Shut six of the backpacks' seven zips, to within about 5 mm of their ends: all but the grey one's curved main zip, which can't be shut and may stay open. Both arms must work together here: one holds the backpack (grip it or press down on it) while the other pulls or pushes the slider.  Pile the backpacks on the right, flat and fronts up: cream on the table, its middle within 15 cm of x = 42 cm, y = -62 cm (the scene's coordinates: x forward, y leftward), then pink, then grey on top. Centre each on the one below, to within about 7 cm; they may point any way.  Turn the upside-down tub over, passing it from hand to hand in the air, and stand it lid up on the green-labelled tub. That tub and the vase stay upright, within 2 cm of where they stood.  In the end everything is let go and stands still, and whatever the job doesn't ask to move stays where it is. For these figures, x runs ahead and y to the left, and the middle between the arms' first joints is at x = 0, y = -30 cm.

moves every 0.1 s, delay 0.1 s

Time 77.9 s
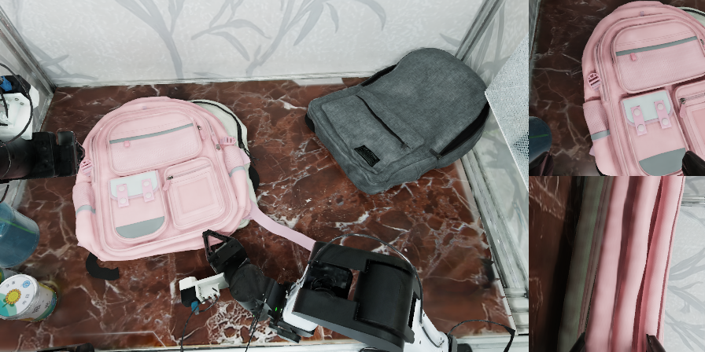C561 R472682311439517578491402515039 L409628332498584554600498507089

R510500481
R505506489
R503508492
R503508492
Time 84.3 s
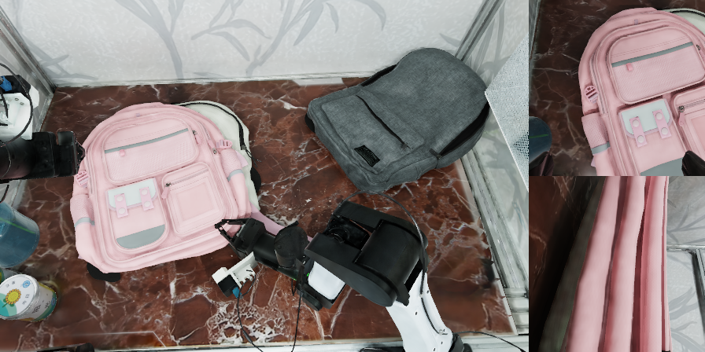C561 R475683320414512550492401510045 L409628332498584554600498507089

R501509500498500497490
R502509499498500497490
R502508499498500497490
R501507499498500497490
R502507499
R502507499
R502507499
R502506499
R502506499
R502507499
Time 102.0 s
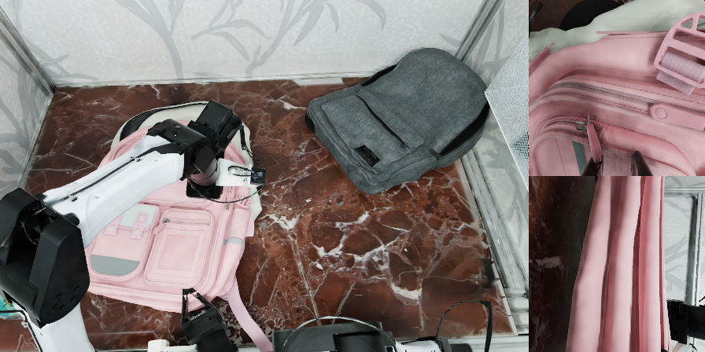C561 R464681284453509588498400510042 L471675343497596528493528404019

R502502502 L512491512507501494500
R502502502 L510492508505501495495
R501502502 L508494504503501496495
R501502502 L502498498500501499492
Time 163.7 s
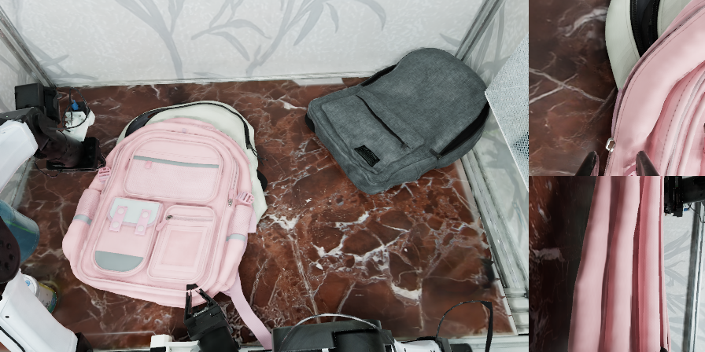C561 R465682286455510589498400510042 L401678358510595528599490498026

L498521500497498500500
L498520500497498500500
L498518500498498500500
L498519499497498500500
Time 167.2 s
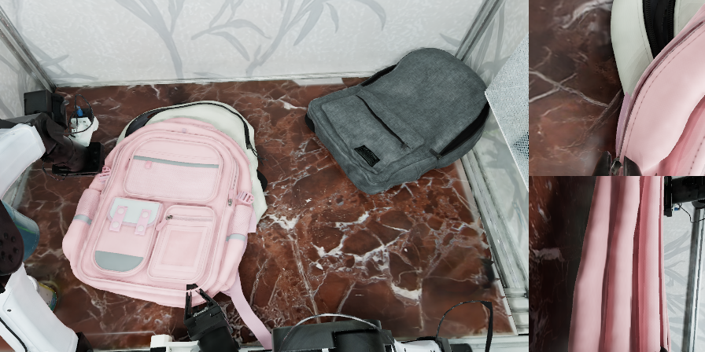C561 R465682286455510589498400510042 L400683358509596527600490501008

L499499486499497500500
L499499482499495500500
L500500480498493500500
L503499480499491500500
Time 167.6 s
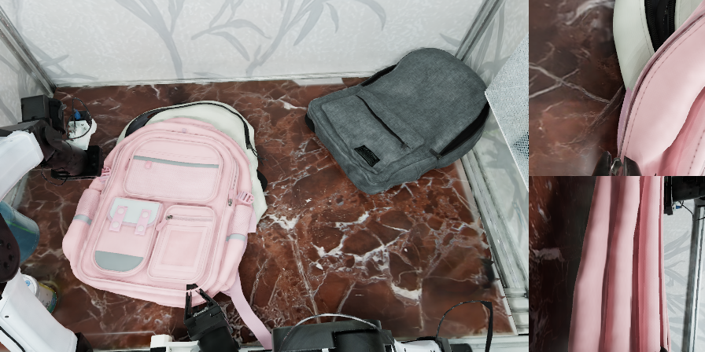C561 R465682286455510589498400510042 L400683355508595530600491503008

L506500481499490500500
L508500484500489500500
L508500488501490501500
L505500493501491502500
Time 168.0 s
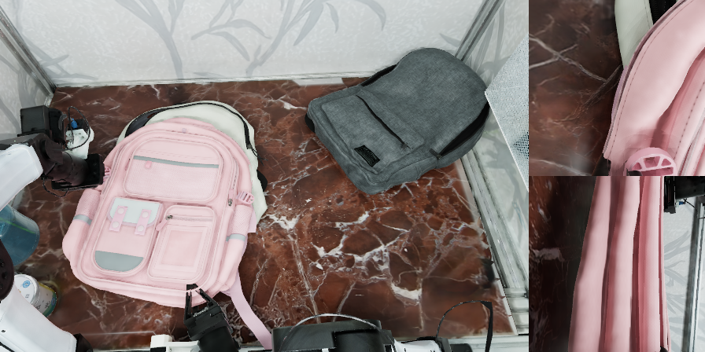C561 R465682286455510589498400510042 L402683350508595532599488509008

L502501495501491503500
L500502496502490504500
L499502497502490504500
L499502497502490504500
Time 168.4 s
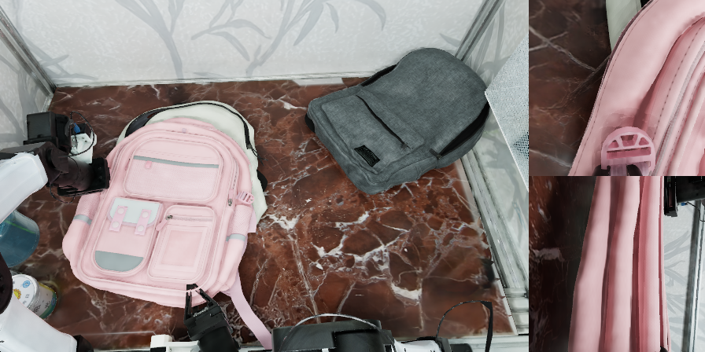C561 R465682286455510589498400510042 L404683348506593535598488514008

L500501496501491503500
L500502496499492503500
L500501496499494502500
L500501496498495502500
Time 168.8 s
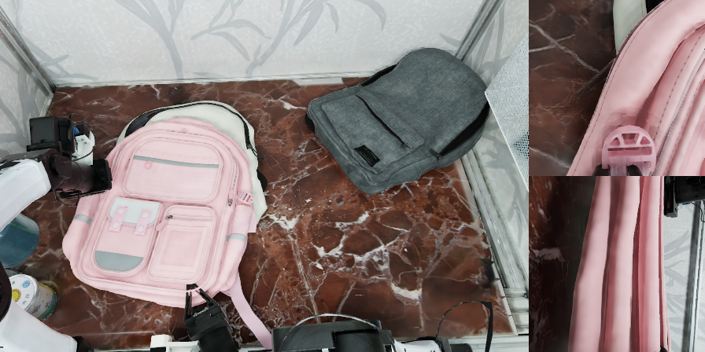C561 R465682286455510589498400510042 L404683348503593538598489517008

L500502495498495501500
L500502496497496501500
L500502495497496501500
L500501496498496501500
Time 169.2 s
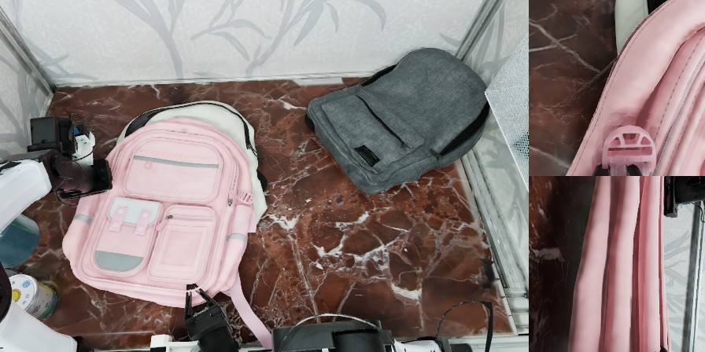C561 R465682286455510589498400510042 L404683348502593538598490519008

L500501496498497501500
L500501496
L500501496
L500501496
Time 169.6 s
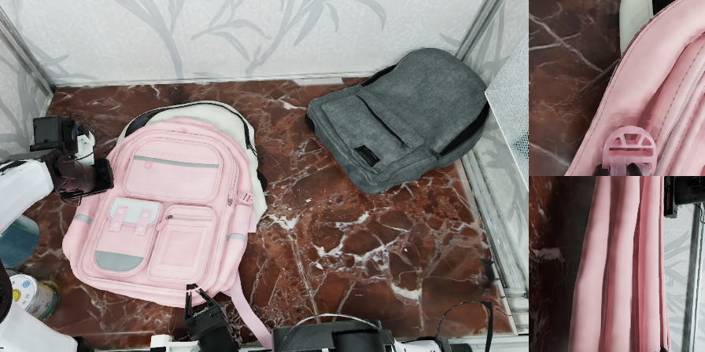C561 R465682286455510589498400510042 L404683348500593538597491521009

L500501496
L500501496
L500501496
L500501497498501500514
L500501497498501500514
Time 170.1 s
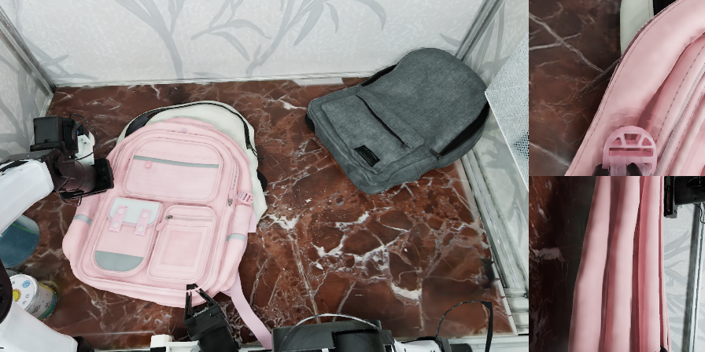C561 R465682286455510589498400510042 L405683347501593536597491522012

L499500500500501500510
L494494512506500502500
L492492517508500503500
L493492517508500503500
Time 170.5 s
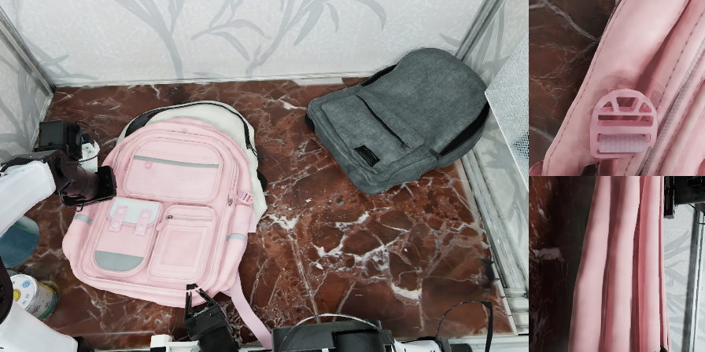C561 R465682286455510589498400510042 L407685343504595530597490521022

L494493516509498504500
L495495513510496504500
L496497509514491506500
L496498506517487508500
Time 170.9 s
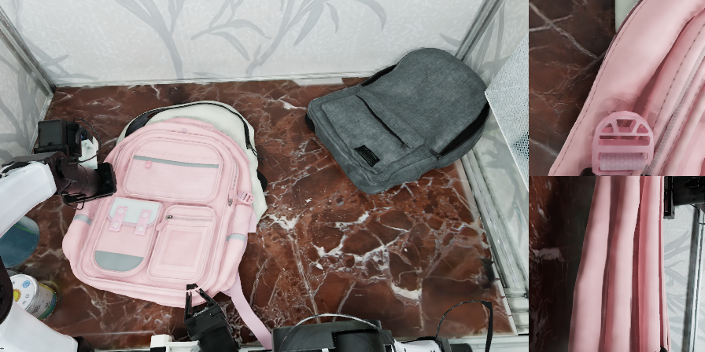C561 R465682286455510589498400510042 L406686345501593536597490523022

L497495508520485509500
L496493512522483510500
L493492514523481510500
L492491513524480510500
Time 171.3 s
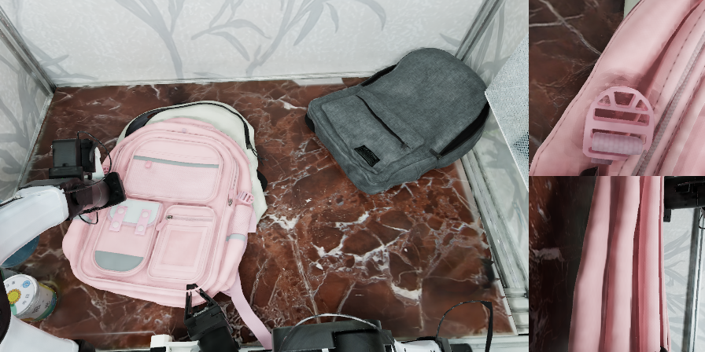C561 R465682286455510589498400510042 L407687344488586549594495533022

L493492512524480509500
L493493512524480508500
L494493511521483506500
L495494510518485505500
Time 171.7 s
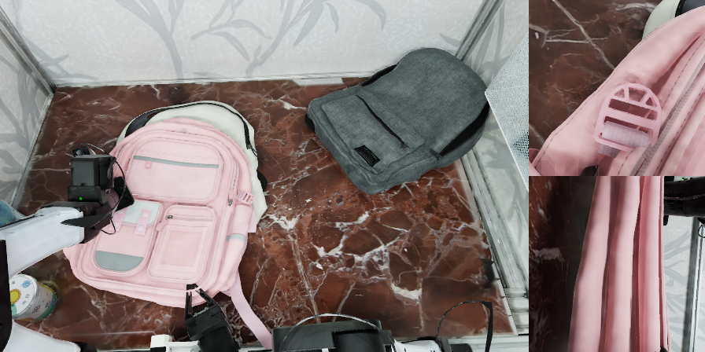C561 R465682286455510589498400510042 L407686345471574561589496546022

L496496508512490503500
L496498506508493502500
L496499504505495501495
L497500503503496501495
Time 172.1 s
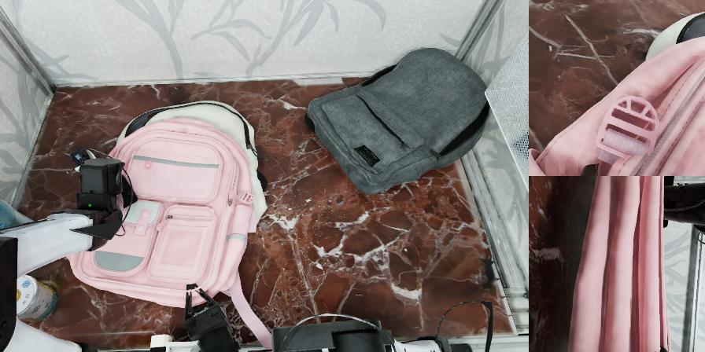C561 R465682286455510589498400510042 L406685346466568565586494551021

L497500502502497501492
L499500502502498501492
L499500502502498501493
L501501502502499500495
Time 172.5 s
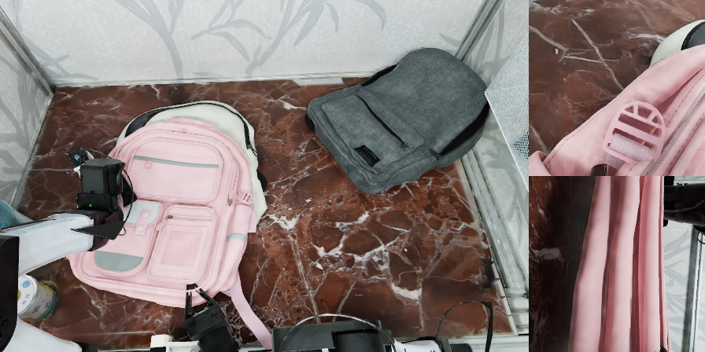C561 R465682286455510589498400510042 L405685346463566565584495554010

L502501501501500499495
L502501501501501499495
L501501500500501499495
L501501500500501499506
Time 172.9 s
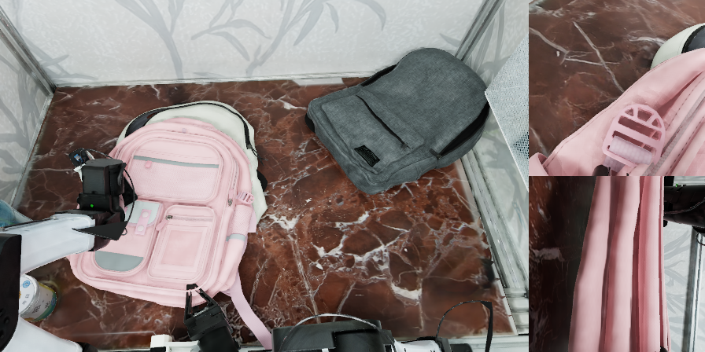C561 R465682286455510589498400510042 L405685346462565566584494554008

hold
hold
hold
L502501499493501495500
L502501498487501491500
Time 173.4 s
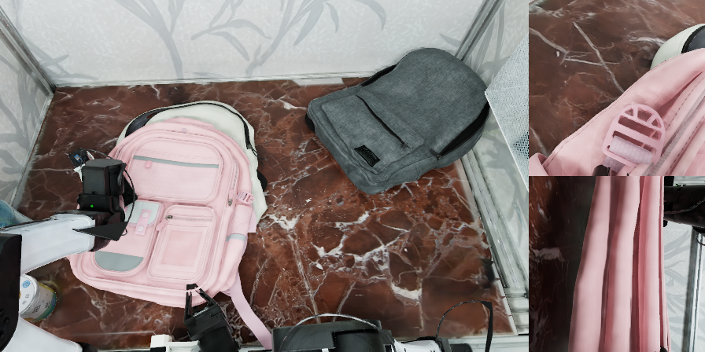C561 R465682286455510589498400510042 L405685346462565566584494554009

L504501497481502488500
L504502495477502485500
L504502492476501484500
L505502491475501484500
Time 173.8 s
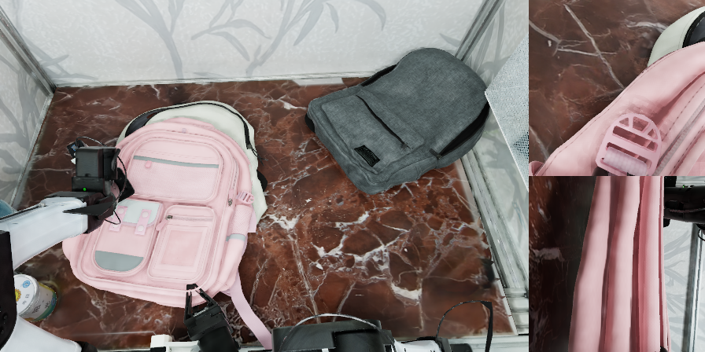C561 R465682286455510589498400510042 L405685348472580554585495553009

L505502490475500484500
L505502489475500484500
L506502488475500484500
L506502487475500484500
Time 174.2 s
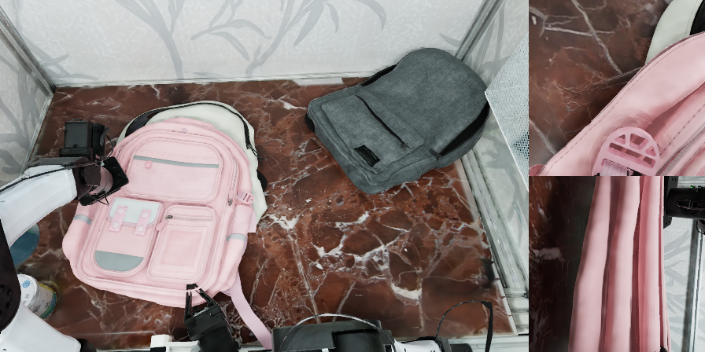C561 R465682286455510589498400510042 L405684348484592535585495553009

L506502486474500483500
L506502486474500483500
L507502485474500483500
L507502485474500483500
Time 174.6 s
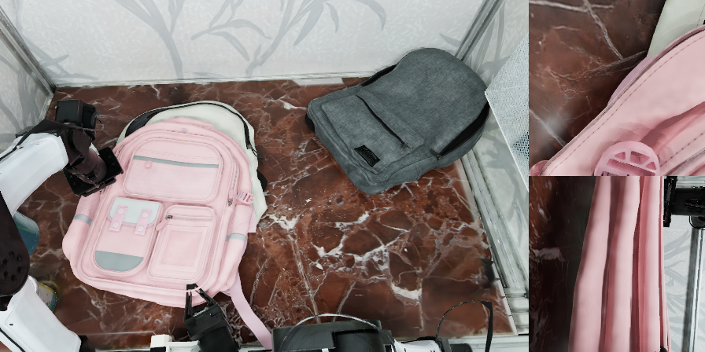C561 R465682286455510589498400510042 L405684348497599514584495553009

L507502484474500482500
L508501484473500482500
L508501483473500482500
L508501483473500482500
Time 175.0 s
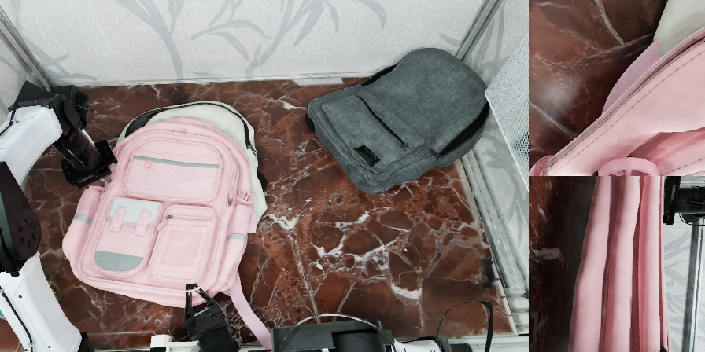C561 R465682286455510589498400510042 L405684348510599492584495554009

L508501483480500486518
L508502484486500490518
L507500482490500494512
L506495484492501496500
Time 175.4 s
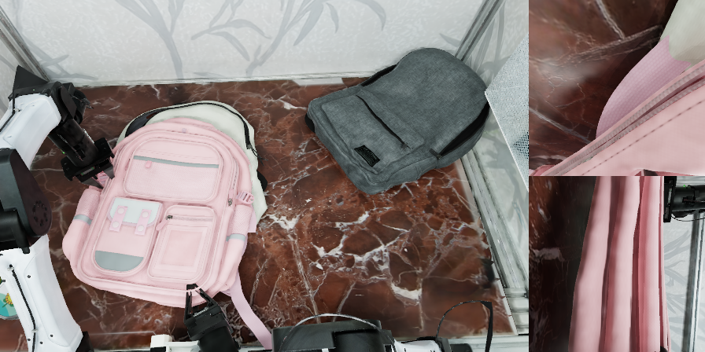C561 R465682286455510589498400510042 L405686349520597483582493556026

L505495485492502497500
L504495485492502497500
L503495486498501501500
L502495488505501505500
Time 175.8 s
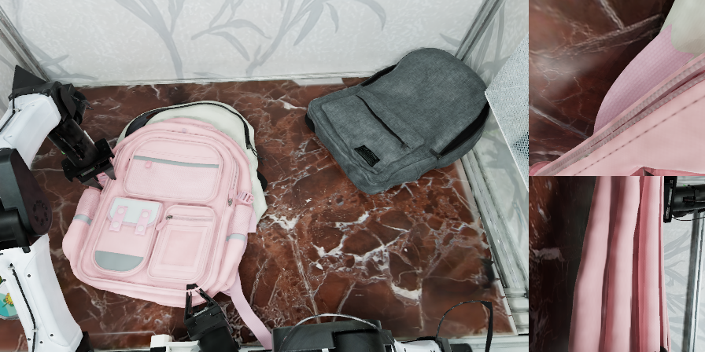C561 R465682286455510589498400510042 L407686347522595480582492556026

L501495491513500510500
L499490502521500514500
L497488510526499516500
L494488514528498517500
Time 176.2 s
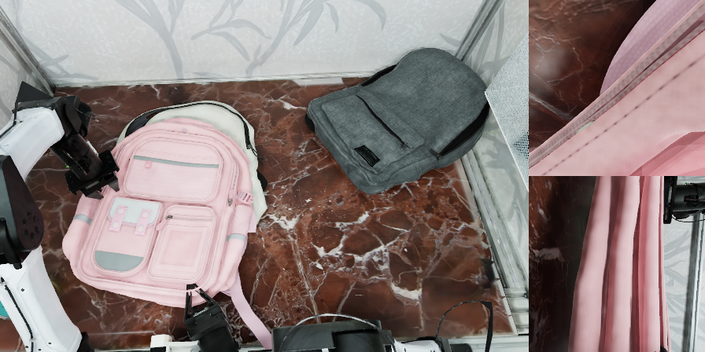C561 R465682286455510589498400510042 L410687341516598489584493554026

L491489516529497518500
L490489517529496518500
L490488519529496518500
L490487520530496518500
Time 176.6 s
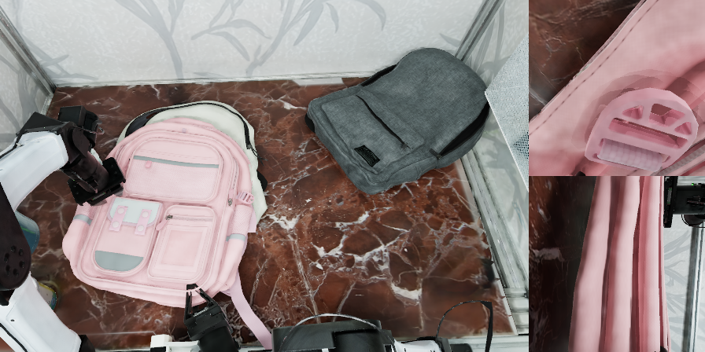C561 R465682286455510589498400510042 L410687340502600509584493553026

L490486519530496518500
L490485519531495518500
L490485519531495517500
L490485519530495517500
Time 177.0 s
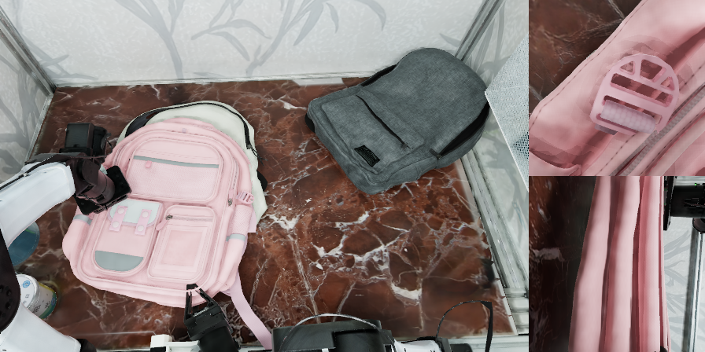C561 R465682286455510589498400510042 L410687340488594531585494552026

L491485518530495516500
L492484517531495516500
L493483516530495515500
L493483515529495514500
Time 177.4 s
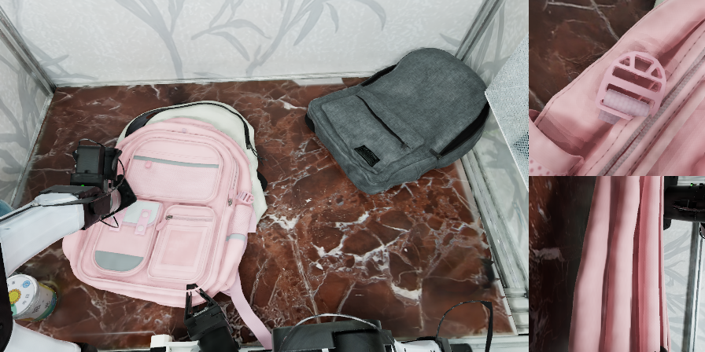C561 R465682286455510589498400510042 L409686340474582550586496551026

L494483515523495510500
L494484512516496506500
L496487509510497503495
L496488507508498502495
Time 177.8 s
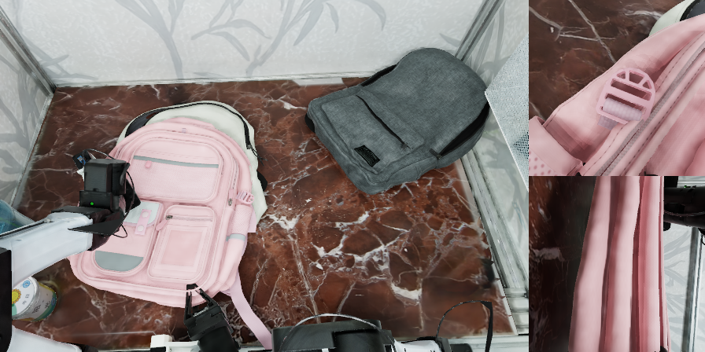C561 R465682286455510589498400510042 L409685342467573560585495552024

L496489505507498503492
L495490504506498503492
L495491503504497503492
L495492502503498502493
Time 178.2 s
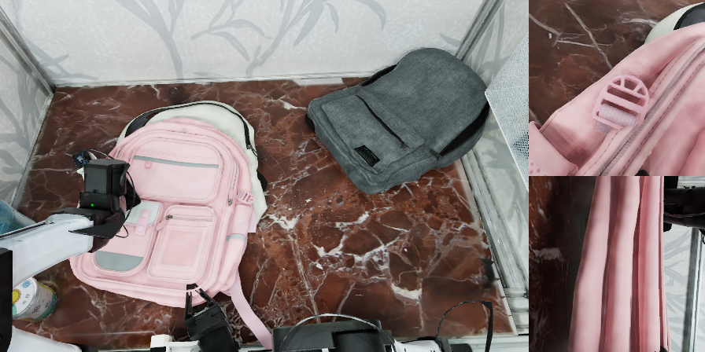C561 R465682286455510589498400510042 L409684343466570563585493553013

L497493502503498502495
L498494502502499501495
L498494502502499500495
L499494502502499500495
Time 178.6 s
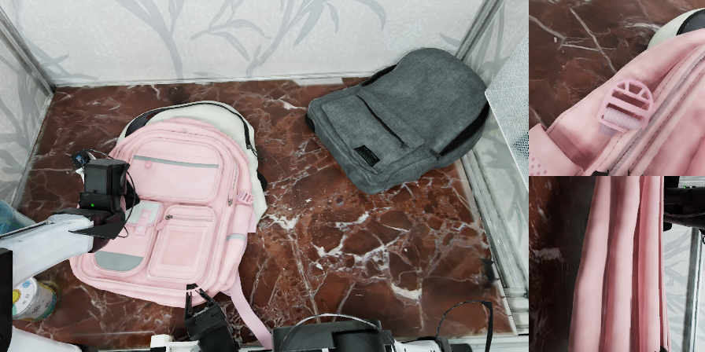C561 R465682286455510589498400510042 L408684343465570563584494553009

L499494502502499500506
L499494502
L499494502
L499495502
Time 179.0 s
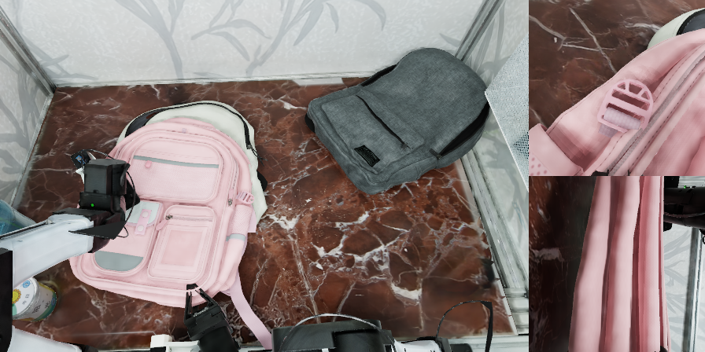C561 R465682286455509589499400510042 L408683343465570563584494553009

L499495502
L499495502
L499495502
L499496502
L499496502
L499496503
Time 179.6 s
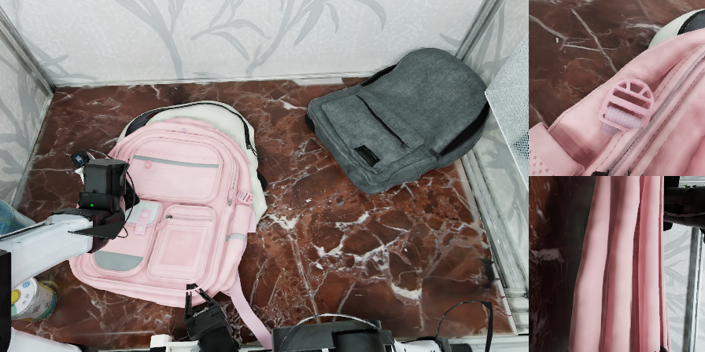C561 R465682286455509589499401510042 L408683343465570562584494554009

L500496503
L500497503
L500497503
L500497503
L500497503
L500497503
L500496503495500496500
L500495502489501493500
L502495502483502489500
L502495502481502487500
L502496502480502485500
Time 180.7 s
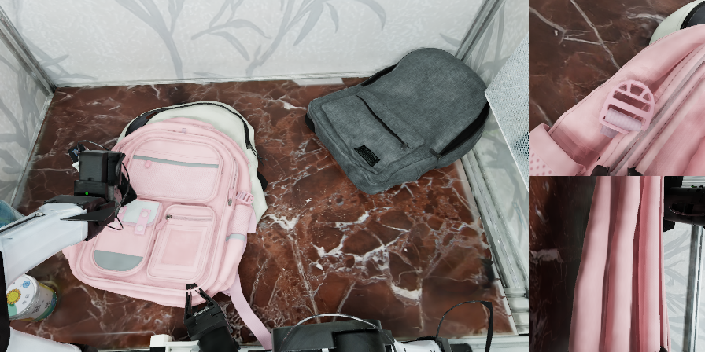C561 R465682286455509589500401510042 L408681343471580553584495554010

R501502500 L503499502479502485500
R501502500 L503502502478502484500
R501502500 L503503501478502484500
L503503500477502484500
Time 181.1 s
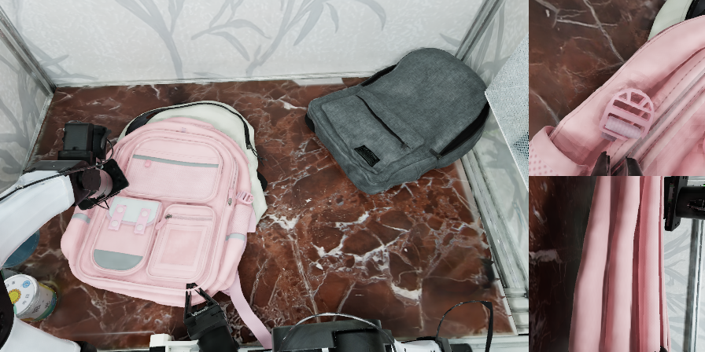C561 R465682286455509589499401510042 L407680344483592536584495555010

L503503499477502484500
L504505497476503484500
L504506495475503484500
L504507492474503483500
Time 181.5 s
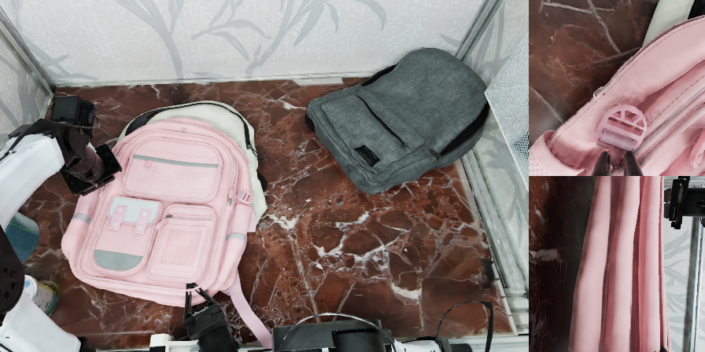C561 R465682286455509589499401510042 L407678347495598518583494555009

L504508490473503482500
L504508487472502482500
L505508484471502482500
L504509482470502481500
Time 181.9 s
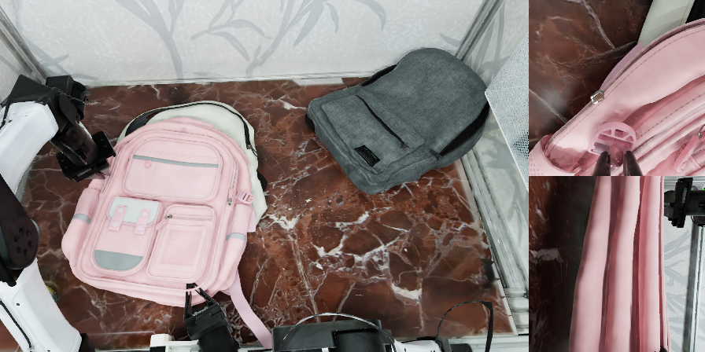C561 R465682286455509589498400510042 L406677351507600500583494555009

L504509480469502481500
L505509477474501484500
L505510474480500488500
L505510473484500490500
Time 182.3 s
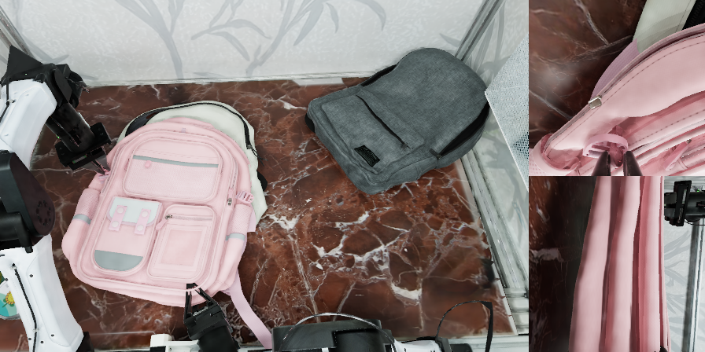C561 R465682286455510589498400510042 L406677353516598487584493554009

L505510474485500491500
L505510474485500491500
L505510474485499492500
L506510475485499492500
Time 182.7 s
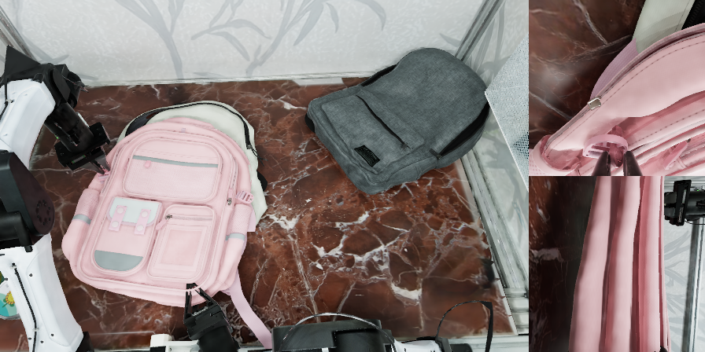C561 R465682286455510589498400510042 L405677353519597487584491554009

L506509475485500494500
L506509475485500496500
L506509475486500497500
L506509477487501498500
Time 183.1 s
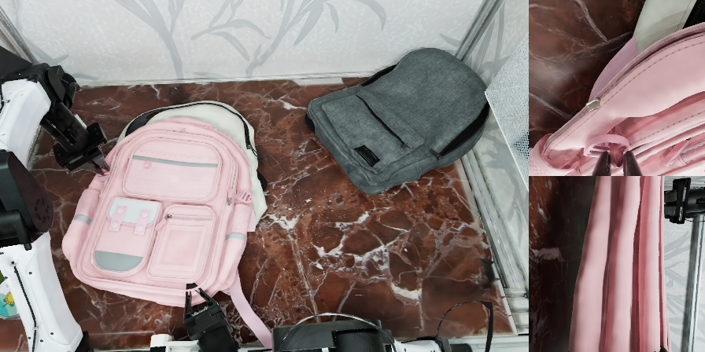C561 R465682286455510589497400509042 L405677352523596486583489555009

L507508478488501498500
L507508479488501499500
L507508480489501499500
L507508480489501499500
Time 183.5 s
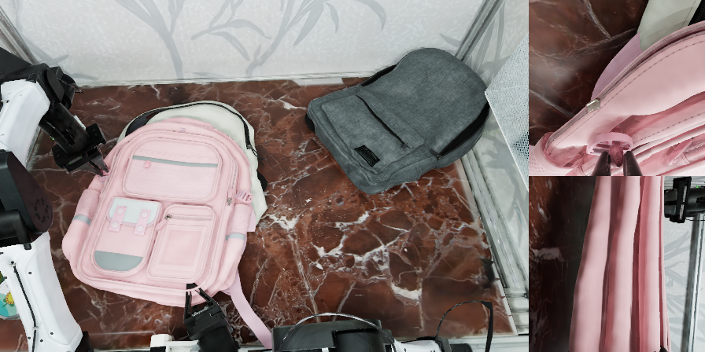C561 R465682286455510589497400509042 L405678352523596485582489556009

L506508481489501499500
L506508482490501499500
L506508482490501499500
L506508483490501499500
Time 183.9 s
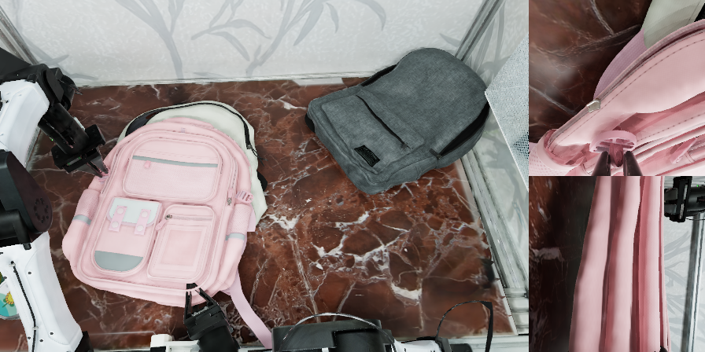C561 R465682286455510589497400509041 L405678351523596484582490556009

L506508483490501499500
L506508483491501499500
L507508484491501499500
L506508484491501499500
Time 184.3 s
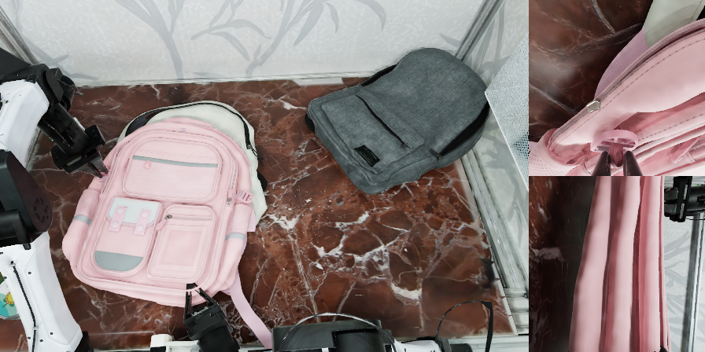C561 R465682286455510589497400509041 L405678350523596483582490556009

L506508484491501499500
L506508484491501499500
L506508484491501499500
L506508485491501499500
L506508485491501499500
L506508485491501499500
L506508485491501499500
L506508485491501499500
L505505490494501499508
L503503494497501500500
L502501497498500500500
L501500500500500500500
L502500500500500500534
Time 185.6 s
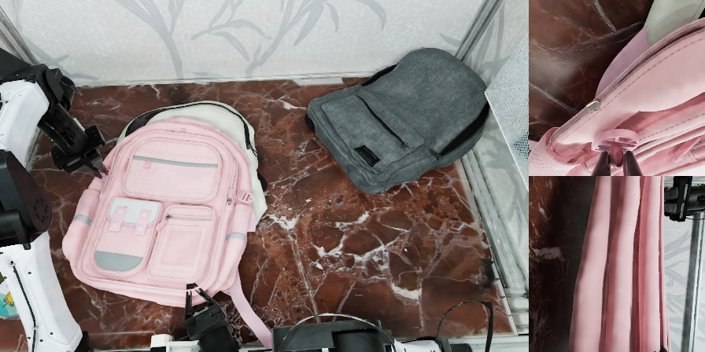C561 R465682286455510589498400510041 L405678350523596483582490556009

L503500500500501500534
L502498501501500500520
L502493504503500501500
L502491505504499501500
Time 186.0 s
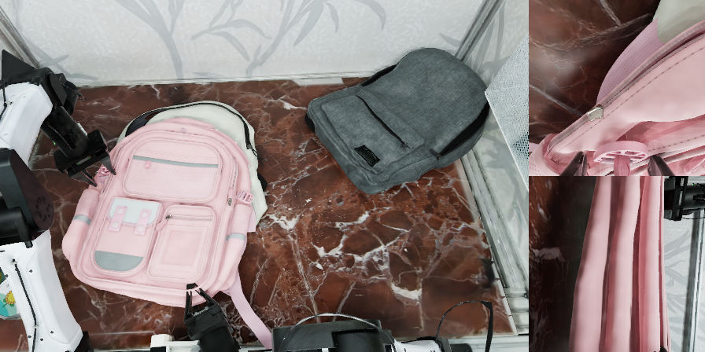C561 R465682286455510589498400510041 L405680349524595479583491556042

L502491506504499501500
L502492506506493502500
L502492506508486502500
L502492506510479502500
L502487511513475503500
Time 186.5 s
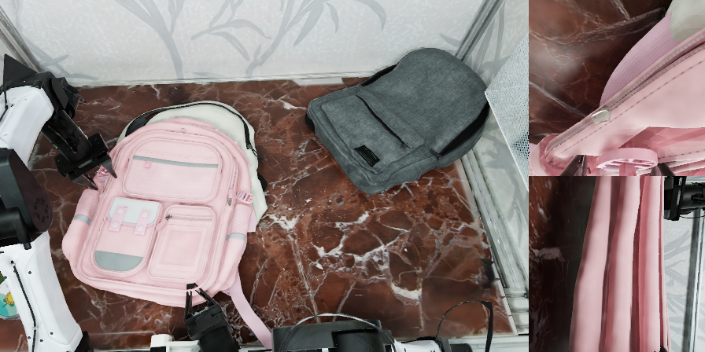C561 R465682286455510589498400510041 L405682346524595479578494562042

L501486516516473503500
L501487518516471502500
L501489518516471502500
L501489519516470501500
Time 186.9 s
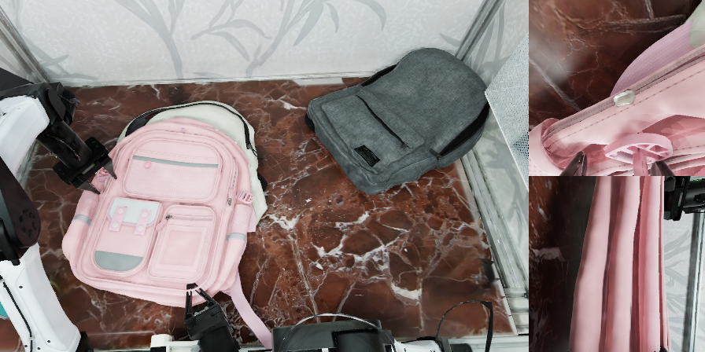C561 R465682286455510589498400510041 L406681345523597491562492578042

L500489519516470501500
L500488520517470501500
L500487520517470502500
L500487520516470502500
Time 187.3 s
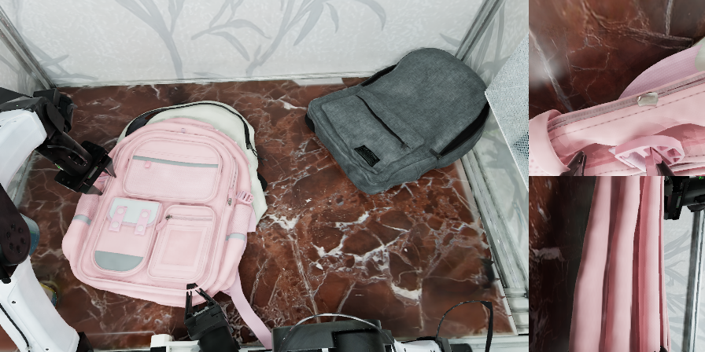C561 R465682286455510589498400510041 L406682344522598505539487591042

L500486520516470502500
L499487519516470503500
L500487518516471503500
L499487518516471504500
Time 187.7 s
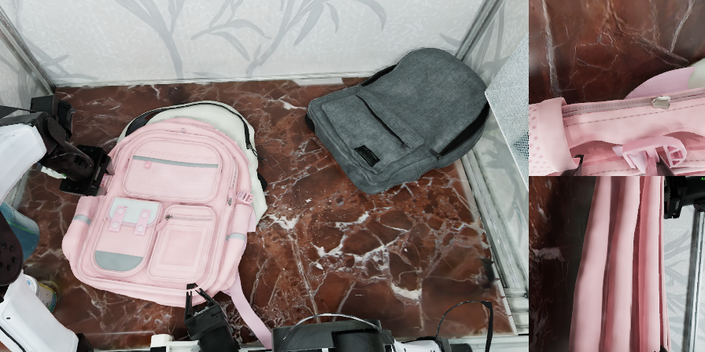C561 R465682286455510589498400510041 L407682344516597517514481597042

L498486519516470504500
L497486518516470504500
L497485518515471503500
L496485517515472503500
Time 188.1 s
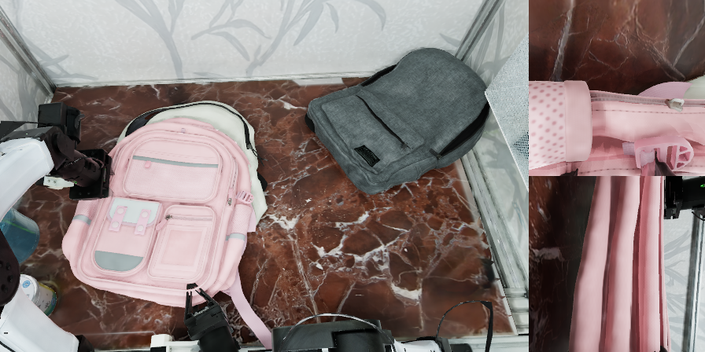C561 R465682286455510589498400510041 L408683344507596526490475596042

L495485517513479503495
L496485515512486502495
L496485514510492502495
L497485512509495501495
